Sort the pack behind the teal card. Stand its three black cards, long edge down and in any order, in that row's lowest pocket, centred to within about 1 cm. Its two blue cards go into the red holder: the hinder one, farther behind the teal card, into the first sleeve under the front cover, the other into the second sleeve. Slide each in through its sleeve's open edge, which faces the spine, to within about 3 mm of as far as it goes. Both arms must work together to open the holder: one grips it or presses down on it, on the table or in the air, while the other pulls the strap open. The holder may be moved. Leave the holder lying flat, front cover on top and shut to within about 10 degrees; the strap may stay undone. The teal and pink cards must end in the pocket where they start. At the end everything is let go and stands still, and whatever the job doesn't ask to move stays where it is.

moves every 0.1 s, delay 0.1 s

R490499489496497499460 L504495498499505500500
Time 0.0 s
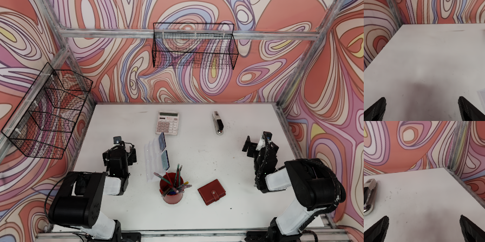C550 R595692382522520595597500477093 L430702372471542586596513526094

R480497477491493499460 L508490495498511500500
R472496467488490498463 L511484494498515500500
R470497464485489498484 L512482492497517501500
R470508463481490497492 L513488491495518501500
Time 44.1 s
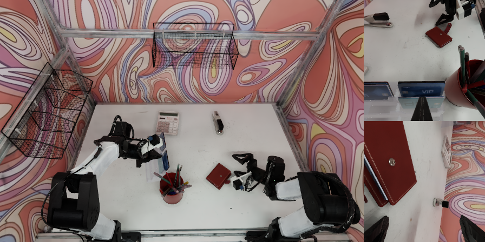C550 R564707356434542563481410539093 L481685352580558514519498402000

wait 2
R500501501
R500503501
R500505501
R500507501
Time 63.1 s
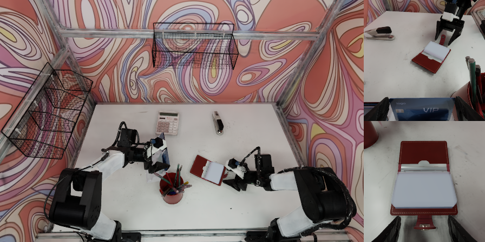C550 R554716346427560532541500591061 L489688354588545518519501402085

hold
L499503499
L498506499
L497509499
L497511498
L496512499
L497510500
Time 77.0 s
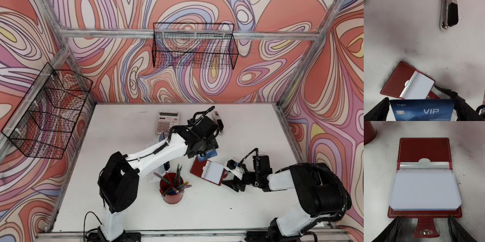C550 R553719346427560532541500591061 L528684363528586542590461521085

L487535497484470510500
L484536496483471510500
L484536496483471510500
L482537494483471510500
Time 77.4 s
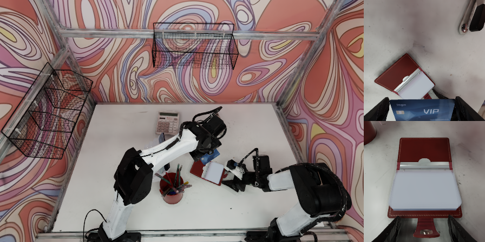C550 R553719346427560532541500591061 L530689363517593533582468548085

L481539492482472510500
L479540490482472510500
L479540490481472510500
L478541490481472510500
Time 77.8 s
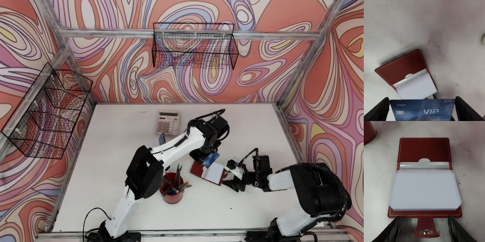C550 R553719346427560532541500591061 L530696361508597521568479570085

L477540492481472509500
L476533493485479509500
L478530494489484509500
L481527495492489509500
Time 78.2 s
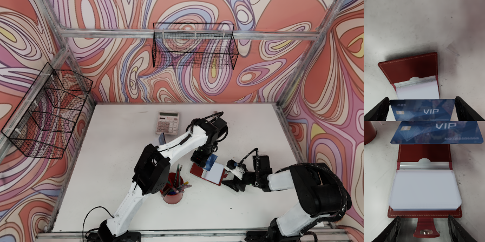C550 R553719346427560532541500591061 L529703360504599509553490584085

L483528496494492508500
L483529497494493508500
L483530497495494509500
L482532498495494509500
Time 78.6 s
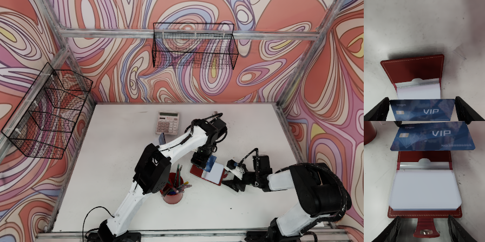C550 R553719346427560532541500591061 L528705359504600506547493588085

L482534498494495509500
L481534498494495509500
L481530499495495509500
L481526499496496509500
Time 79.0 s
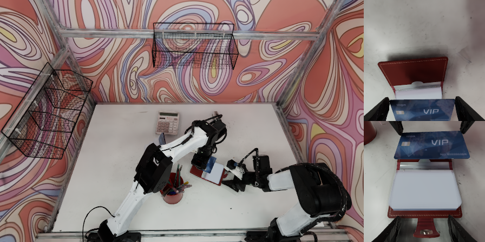C550 R553719346427560532541500591061 L528708359504600504545495589085

L482524498496497509500
L482524498496497509500
L481524498496497509500
L481524498496497509500
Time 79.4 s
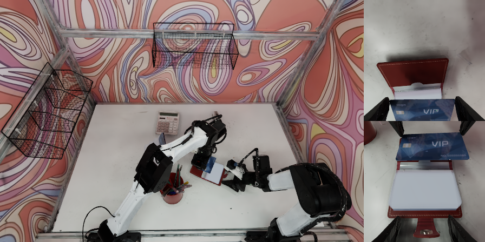C550 R553719346427560532541500591061 L528708359504600504544495590085

L483521498496498508500
L487513500498498506500
L492503500500499504500
L495498499
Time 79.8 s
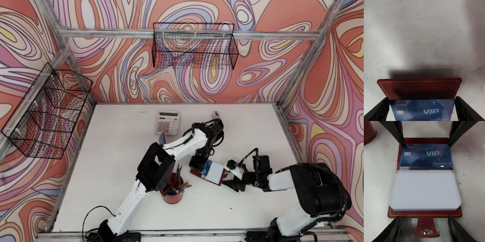C550 R553719346427560532541500591061 L525715359498600500542501591085

L497497499
L499497498
L500497499
L501497499
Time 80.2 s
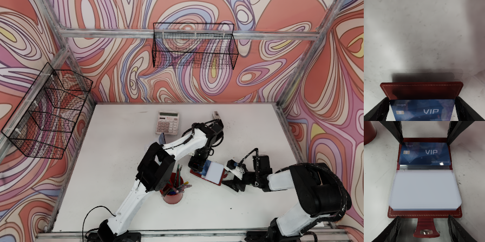C550 R553719346427560532541500591061 L523715359495600500541502591085

L502497499
L502497500
L502497500
L502497500
L502498500
L502497500
L501497500
L501498501
L501498501
L501498500
L501498500
L502499501501500498500
L502501500501499497500
L503501501501499497500
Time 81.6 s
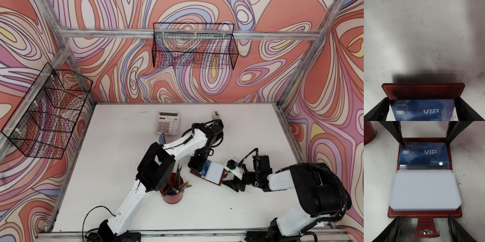C550 R553719346427560532541500591061 L523715358495600500541503591085

L504499502502499496500
L506497503502500496500
L505497502501500497500
L506497503501500497500
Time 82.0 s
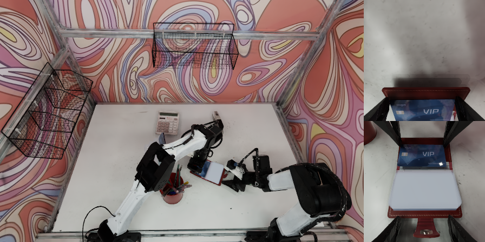C550 R553719346427560532541500591061 L523717358495600500541502591085

L505497502501500497500
L505498502501500497500
L504498502
L502498501
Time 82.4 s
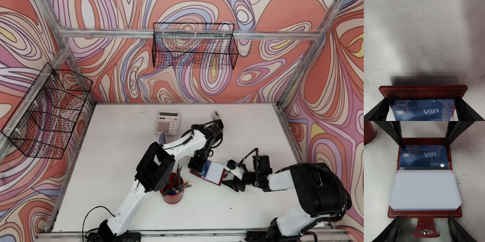C550 R553719346427560532541500591061 L523716358496600500541501591085

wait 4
L500498500
L500499500
L500501500
hold
hold
L499502500
L499502500
L500503500
L499503500
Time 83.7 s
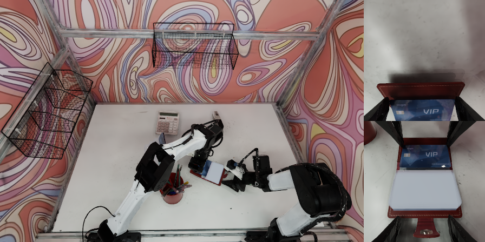C550 R553719346427560532541500591061 L524716359498600501541500591085

L499502499
L499502499
L499502499
L499502499
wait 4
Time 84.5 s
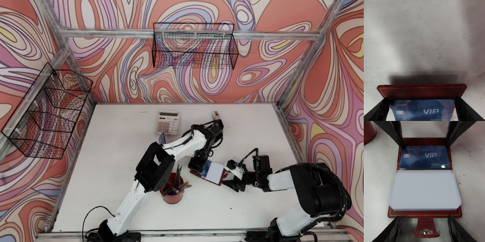C550 R553719346427560532541500591061 L524716358498600501541500591085

L500499500
L500497500
L500498500
L500499501
hold
L500500500
hold
hold
L500501500
hold
hold
hold
hold
hold
L500499500
L500497500
L500498500
L500499500
hold
L500500500
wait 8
L500499500
L500497500
L500498500
L500499500
hold
L500500500
hold
hold
L500501500
hold
hold
hold
hold
hold
L500499501
L500497500
L500498500
L500499500
L500500500
hold
hold
L500501500
hold
hold
hold
hold
hold
hold
L500499500
L500498500
hold
L500499500
L500500500
hold
hold
L500501500
hold
hold
hold
hold
hold
hold
L500499500
L500498500
L500499500
hold
L500500500
hold
L500501500
hold
hold
hold
hold
hold
hold
hold
L500500500
L500498500
L500499500
hold
L500500500
L500500500
L500501500
hold
hold
hold
hold
hold
hold
hold
L500500500
L500498500
L500499500
L500500500
hold
L500501500
hold
hold
hold
L500502500
hold
hold
hold
hold
hold
L499502499
hold
hold
hold
hold
hold
L499498500
L499496501
L499497500
L499498500
hold
L499499500
hold
L499499500
L499500500
hold
hold
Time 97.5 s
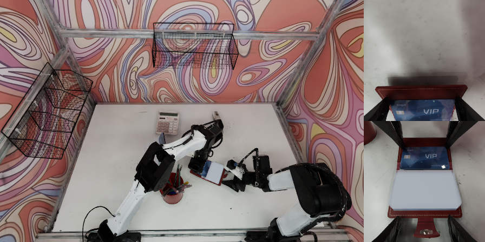C550 R553719346427560532541500591061 L524717358498600501541500591085

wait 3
L500497501
L500494501
L500495501
L500496501
L500496501
L500497501
L500497501
L500497501
L500498501
L500498501
L500498501
L500498501
L500498501
L500498501
L500498501
L501498501
L501498501
hold
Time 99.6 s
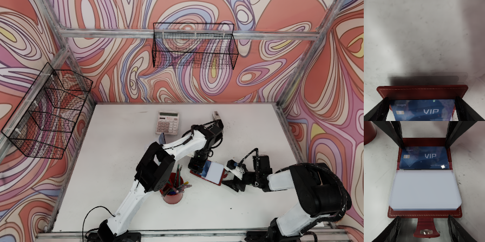C550 R553719346427560532541500591061 L524717358498600501541500591085

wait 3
L499500500
L498500501500500501500
L497500501
L497500501500500502500
L497501500
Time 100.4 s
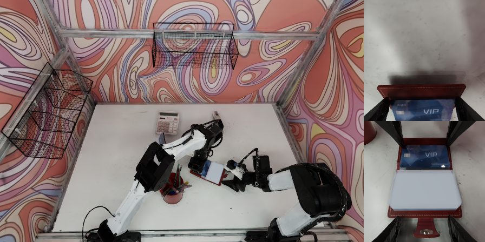C550 R553719346427560532541500591061 L524716358498600501541500591085

L498501500
L498503500
L498503500
L498503501
L498503500
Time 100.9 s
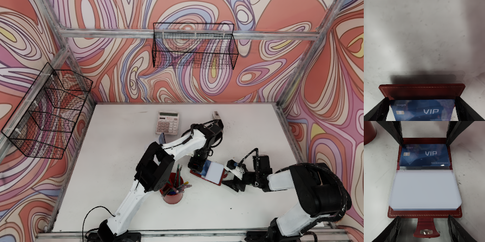C550 R553719346427560532541500591061 L523716359497600500541501591085

L499503500
L499502500
L500503500
L500502499
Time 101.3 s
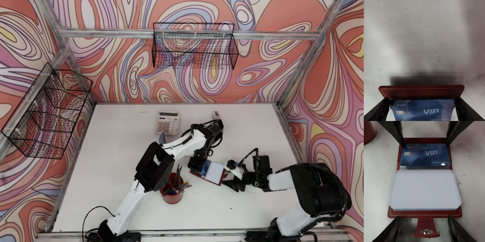C550 R553719346427560532541500591061 L523716359496600501541501591085

hold
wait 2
L501497500
L501495500
L501496500
